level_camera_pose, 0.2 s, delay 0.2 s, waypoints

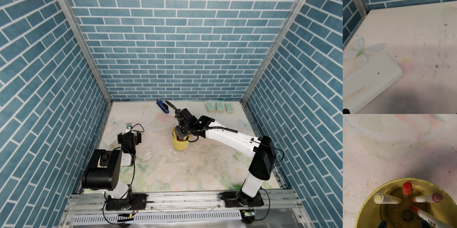R 62 691 451, -26 83 49, 90 2 44, 30. L -260 788 487, -28 39 88, 96 18 22, 93. Camera 876, 1 77 64, 100 -1 0
R515673363474583549590502544030 L435697372472539588596518522093

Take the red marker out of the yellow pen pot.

R516674363476583549590501543030
